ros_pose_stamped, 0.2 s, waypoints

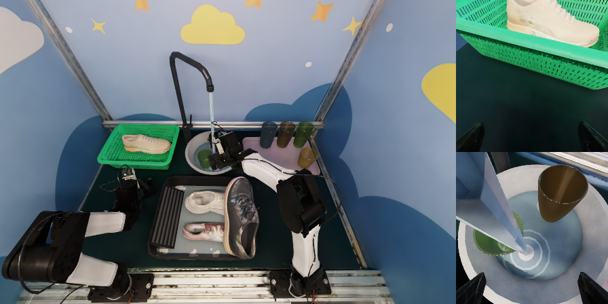R 469 -29 117, 61 33 -72, 48 -88 0, 95. L 365 335 57, 84 26 -47, 30 -95 2, 96. Camera -59 -40 794, 63 -3 -77, -2 -100 2
right_pose: {position: {x: 0.4690, y: -0.0288, z: 0.1171}, orientation: {x: -0.899, y: -0.228, z: -0.363, w: 0.092}}
right_gripper: {position: 0.0955}
left_pose: {position: {x: 0.3653, y: 0.3349, z: 0.0573}, orientation: {x: -0.848, y: -0.135, z: -0.508, w: 0.070}}
left_gripper: {position: 0.0960}

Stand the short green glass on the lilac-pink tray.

right_pose: {position: {x: 0.4746, y: 0.0004, z: 0.1257}, orientation: {x: -0.882, y: -0.253, z: -0.382, w: 0.110}}
right_gripper: {position: 0.0958}
left_pose: {position: {x: 0.3654, y: 0.3349, z: 0.0575}, orientation: {x: -0.848, y: -0.135, z: -0.508, w: 0.070}}
